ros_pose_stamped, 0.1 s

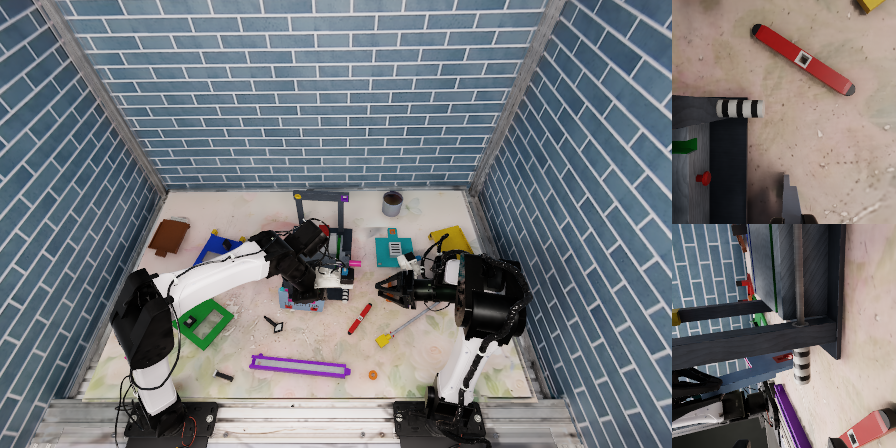R 295 -198 75, 16 95 -27, -6 -26 -96, 37. L 257 -40 121, 2 -39 -92, -100 5 -4, 10. Camera -120 -86 875, 63 1 -78, 0 -100 -2
right_pose: {position: {x: 0.2947, y: -0.1980, z: 0.0746}, orientation: {x: -0.792, y: 0.074, z: -0.044, w: 0.605}}
right_gripper: {position: 0.0371}
left_pose: {position: {x: 0.2567, y: -0.0403, z: 0.1214}, orientation: {x: 0.672, y: -0.713, z: 0.152, w: 0.132}}
left_gripper: {position: 0.0100}

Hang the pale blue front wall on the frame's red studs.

right_pose: {position: {x: 0.2969, y: -0.1983, z: 0.0774}, orientation: {x: -0.791, y: 0.074, z: -0.045, w: 0.606}}
right_gripper: {position: 0.0377}
left_pose: {position: {x: 0.2682, y: -0.0585, z: 0.1297}, orientation: {x: 0.656, y: -0.708, z: 0.177, w: 0.190}}
left_gripper: {position: 0.0000}
